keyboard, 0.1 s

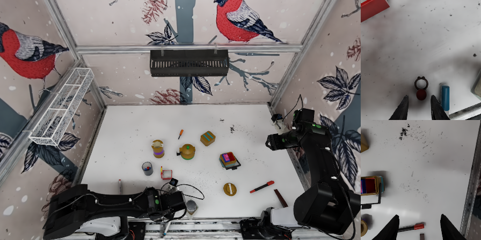R 420 693 435, -8 91 40, 98 0 18, 53. L -62 859 214, 12 95 30, 91 1 -40, 29. Camera 883, -1 77 64, 100 1 0

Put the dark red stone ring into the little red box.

R> x1 L> r1 x1
